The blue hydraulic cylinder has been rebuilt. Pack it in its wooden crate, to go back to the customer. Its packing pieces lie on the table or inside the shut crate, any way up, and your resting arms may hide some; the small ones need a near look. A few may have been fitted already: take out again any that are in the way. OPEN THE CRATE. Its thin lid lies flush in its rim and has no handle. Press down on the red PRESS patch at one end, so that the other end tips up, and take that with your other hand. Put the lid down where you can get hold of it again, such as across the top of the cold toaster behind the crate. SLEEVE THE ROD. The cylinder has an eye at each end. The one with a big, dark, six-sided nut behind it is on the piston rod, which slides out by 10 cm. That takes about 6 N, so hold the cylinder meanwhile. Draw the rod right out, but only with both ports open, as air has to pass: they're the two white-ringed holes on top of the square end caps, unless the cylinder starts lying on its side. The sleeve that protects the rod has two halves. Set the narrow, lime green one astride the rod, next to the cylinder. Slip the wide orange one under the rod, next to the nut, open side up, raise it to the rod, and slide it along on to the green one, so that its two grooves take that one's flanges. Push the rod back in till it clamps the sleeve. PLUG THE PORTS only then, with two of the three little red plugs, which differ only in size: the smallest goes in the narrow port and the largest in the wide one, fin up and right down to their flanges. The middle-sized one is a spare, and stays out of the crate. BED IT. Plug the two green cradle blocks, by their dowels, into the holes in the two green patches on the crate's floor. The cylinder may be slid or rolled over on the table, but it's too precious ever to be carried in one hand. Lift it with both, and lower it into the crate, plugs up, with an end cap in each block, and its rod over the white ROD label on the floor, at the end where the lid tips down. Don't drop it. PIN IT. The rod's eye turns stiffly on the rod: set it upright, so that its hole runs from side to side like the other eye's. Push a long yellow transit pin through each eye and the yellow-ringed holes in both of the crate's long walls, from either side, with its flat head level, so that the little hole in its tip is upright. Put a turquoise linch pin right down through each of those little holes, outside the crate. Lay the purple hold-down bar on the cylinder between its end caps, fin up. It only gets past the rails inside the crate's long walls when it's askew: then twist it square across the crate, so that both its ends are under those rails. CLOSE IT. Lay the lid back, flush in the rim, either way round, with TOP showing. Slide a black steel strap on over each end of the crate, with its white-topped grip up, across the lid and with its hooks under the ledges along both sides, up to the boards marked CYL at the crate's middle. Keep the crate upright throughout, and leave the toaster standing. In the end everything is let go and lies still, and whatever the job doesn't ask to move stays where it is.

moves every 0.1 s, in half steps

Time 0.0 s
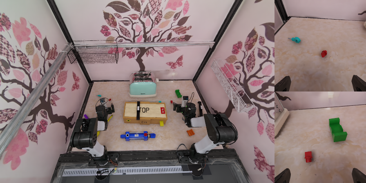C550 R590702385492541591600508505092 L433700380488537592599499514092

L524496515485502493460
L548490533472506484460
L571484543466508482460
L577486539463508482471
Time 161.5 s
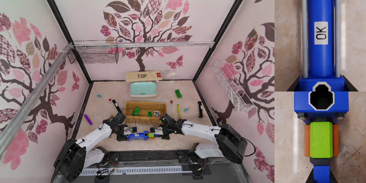C550 R538715318454589499496499600020 L483711317541591501504499400056

R498498496498500499519 L500500500500502497518
R501490498498500499514 L494486495498504499514
R503476503502498501500 L490466494500506497500
R507468504 L480438493503506497500
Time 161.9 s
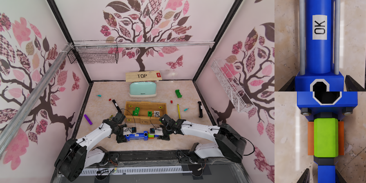C550 R539716317456590497496501600035 L481711316539592499506496400071

R509460505 L475414495503508497500
R511448509503500505500 L480396499501504496500
R515444507 L485394496496500499500
R516442506 L491400489492498501500
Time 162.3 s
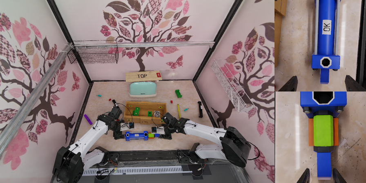C550 R541710318456590499497500600035 L478697319539592502509499400071

R510456503 L490402494487490503500
R506470500 L486406501485478506500
R500480497 L486430501485478506500
R497482500 L483448504485470508500
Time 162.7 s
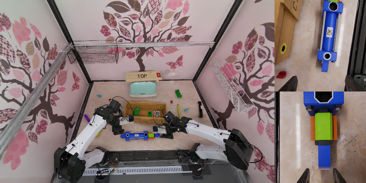C550 R543708317457590498497501600035 L478684321538593502518495402071

R495480503503498505500 L479460509484464510500
R493480505503498505500 L478462520484456513500
R492480506503498505500 L476462529487452513500
R493486505 L476470529487450513500
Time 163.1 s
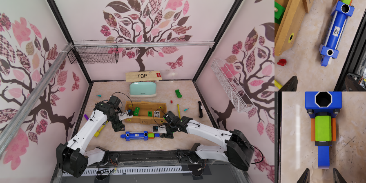C550 R542706318455589498496500600035 L475680326532595502539488409071

R497494503 L474474528487450513500
L474478531487450513500
L474478531488450514500
L475480533488450514500
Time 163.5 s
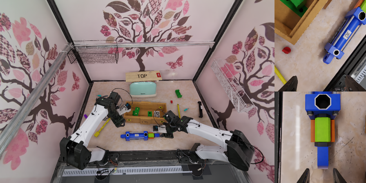C550 R542706318455589498496500600035 L473679331525597501562485423071

L473482532490448515500
L472484534491448514500
L472486534493448515500
L472488537494448513500
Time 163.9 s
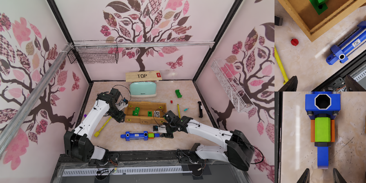C550 R542706318455589498496500600035 L469679337518598501580486442071

L472492539496448515500
L471498541497446513500
L470502542497446513500
L470512542498446514500
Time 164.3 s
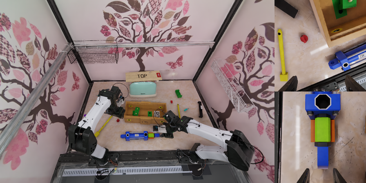C550 R542706318455589498496500600035 L466681343511599500594489466071

L470520545500448516500
L471536547501450514500
L471544547503454513500
L476538538504464511500
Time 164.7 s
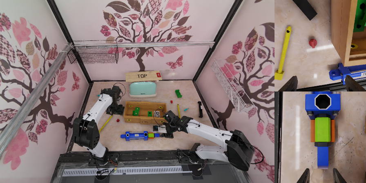C550 R542706318455589498496500600035 L463688349505600499599495491071

L481538523504476508500
L486534514505486507500
L487532510503490505500
L488528508503494505500
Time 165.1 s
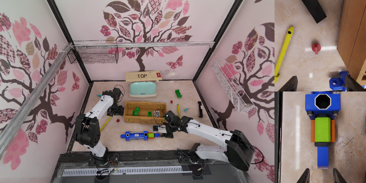C550 R542706318455589498496500600035 L461695350503600499600497499071

L489522509505496504500
L491518508505496504500
L491516508
L491516508502498504500
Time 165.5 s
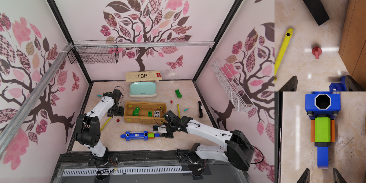C550 R542706318455589498496500600035 L461698350502600500600498502071

L489516507
L489514504
L489508504
L489502504
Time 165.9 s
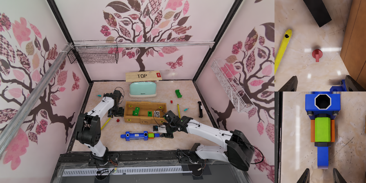C550 R542706318455589498496500600035 L461701350502600499600498502071

L491498505
L490498502
L492498501
L492498501
L492498501
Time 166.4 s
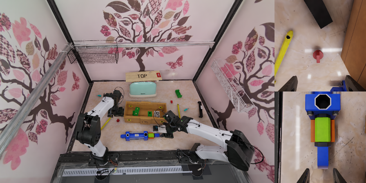C550 R542706318455589498496500600035 L460701351501600500600499503071

L494498500
L496498499
hold
hold
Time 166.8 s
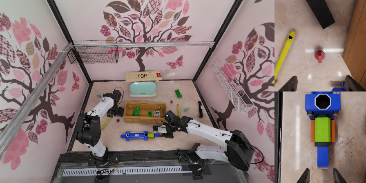C550 R542706318455589498496500600035 L460701351501600500600499503071

hold
L498522499500498500461
L497540500500496500461
L497546500500496500479
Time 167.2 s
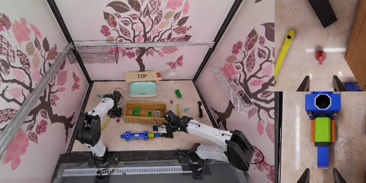C550 R542706318455589498496500600035 L459704350500600499600500503033

L499546504
L502538510
L502534510
L502530510
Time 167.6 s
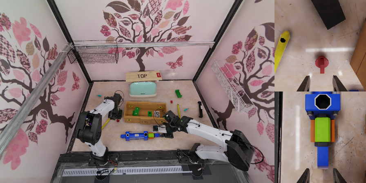C550 R542706318455589498496500600035 L459710349500600498600500503033

L502526510
L504522508
L504520508
L502522507
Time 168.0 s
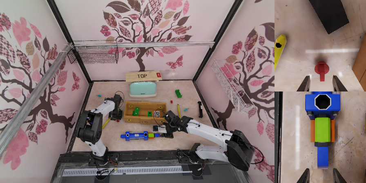C550 R542706318455589498496500600035 L459713350500600499600500503033

L503524505
L502518504
L502512504
L503506505
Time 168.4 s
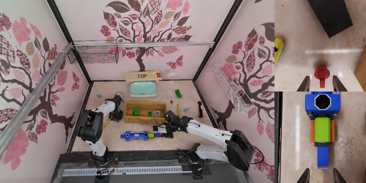C550 R542706318455589498496500600035 L459715350500600499600500503033

L502504504
L502504501
L502506501
L502504501
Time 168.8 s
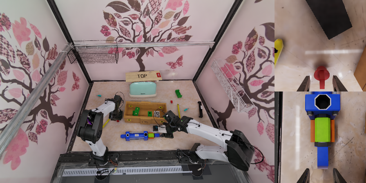C550 R542706318455589498496500600035 L459715350500600500600500503033

hold
hold
hold
hold
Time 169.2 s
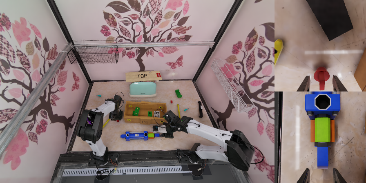C550 R542706318455589498496500600035 L459715351500600500600500504033

hold
L501500498498500499467
L501500498498500499467
L501500498498500499487
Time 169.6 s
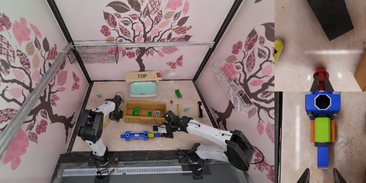C550 R542706318455589498496500600035 L459715351500600500600500504006

L501500498500500500494
L501500498500500500494
L501500498500500500494
R507476514500512497500 L501486496497500500494
R514450530498524496500 L501472493
R518436538497530495500 L499462492
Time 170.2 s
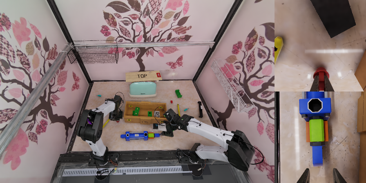C550 R542701322454589501502499600035 L459715350500600498600500504006

R529430540494540492500 L504428498497504500494
R543432533490546487500 L507396504
R548444527490546487500 L508378506503506500494
R545456522489542488500 L507376498501508498494
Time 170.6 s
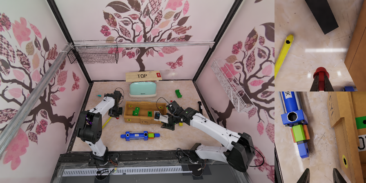C550 R545690330457590510523500597035 L460702353500600499600500504006

R544468516489538488500 L504384485497510500494
R536482507491528489500 L503416481494510500494
R534482510494528492500 L515420476497518500494
R535482514494530492500 L526418475500526500494
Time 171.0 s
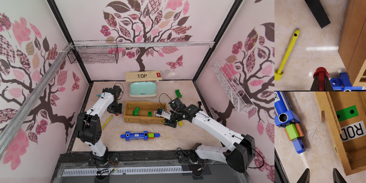C550 R550686333462591514537502593035 L461691352500600497600500501006

R535476521495534493500 L535408480503532500494
R540470531497540495500 L547410482507542498494
R546472533495544493500 L555422475507548498494
R553476534494548492500 L561438468506554500494
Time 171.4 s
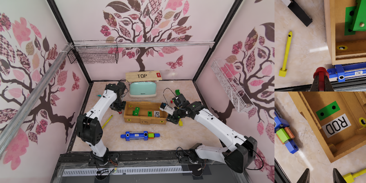C550 R555680339466592521555501583035 L470680351501600500598500482006

R554480535494550492500 L565444466507558498494
R557492532495552493500 L564450467507558498494
R558500530497552495500 L564454470508558496494
R558510528497550495500 L564460470509558495494
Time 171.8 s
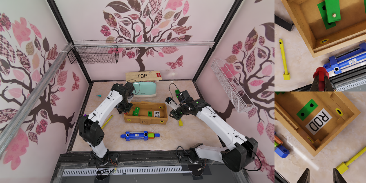C550 R563678345473592528574501567035 L481675347501600502589500455006

R556512526497548495500 L567464470509558495494
R558526525498546496500 L567468467509558495494
R559540523498546496500 L569468467511560496494
R542538515498534496500 L568472466511558496494
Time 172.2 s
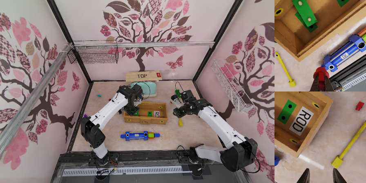C550 R571681348481593531588501548035 L492672341504600505573501432006

R523522506500520497500 L566474464509558495494
R508508506501510498500 L565484460508558496494
R506506502501506498500 L565492460507558498494
R506508500 L567502457507560498494
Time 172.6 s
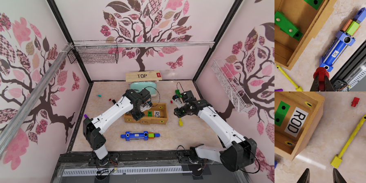C550 R572682349483593532590501544035 L502671333505600505551502414006

R506508500 L570508460507560495494
R504508498 L569522461507556495494
R504504498 L567536460505554497494
L552534473504542498494
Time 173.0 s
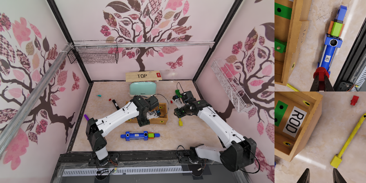C550 R573683349484593532591501542035 L512675325506600505526503403006

L544546479502534501494
L537556481502530501494
L532566477500528503494
L528554482500524500494
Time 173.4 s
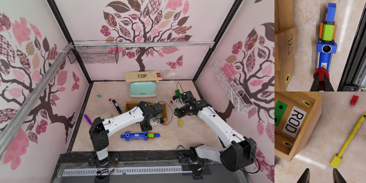C550 R573683349484593532591501542035 L515685321502600502512502401006

L523544491501518498494
L515536497501512498494
L511536496500510500494
L508532496500508500494
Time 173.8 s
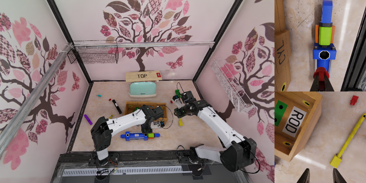C550 R573683349484593533591501542035 L516691320501600501509501400006

L508528496501508498494
L508520496501506498494
L508518496501506498494
L508516496501506498494
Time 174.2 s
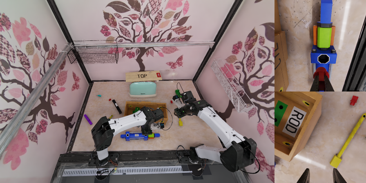C550 R573683349484593533591501542035 L516695319500600501508501400006

L507518495500506500494
L507518495500506500494
L507512498
L505506497
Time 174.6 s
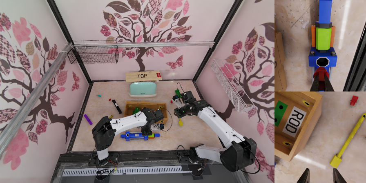C550 R573683349484593533591501542035 L516698319499600500508500400006

L507502498501506498494
L505502497
L504502498
L504502498
L504500498
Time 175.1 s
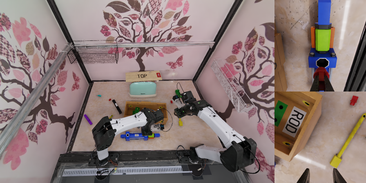C550 R573683349484593533591501542035 L516698318499600500506500400006

hold
hold
hold
hold
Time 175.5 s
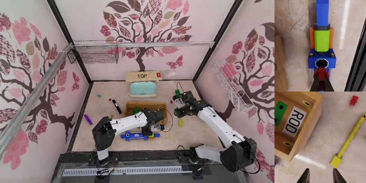C550 R573683349484593533591501542035 L517698318500600500505500400006

L502504501
L503510500
L503514497
L501518496499500504494
L503512497
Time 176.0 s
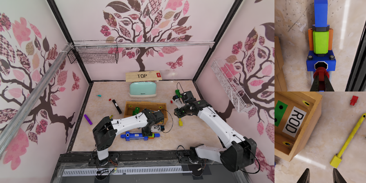C550 R573683349484593533591501542035 L517700318499600500504500400006

L503508500
hold
L502496501
L502496501
L502496501
L502496501
L502496501
L502496501
hold
L502496501
hold
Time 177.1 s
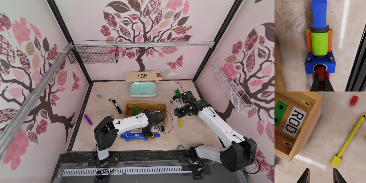C550 R573683349484593533591501542035 L517701317498600499504500400006

L502496501
L502500501
L502504501
L500508503
L500510503
L499514502
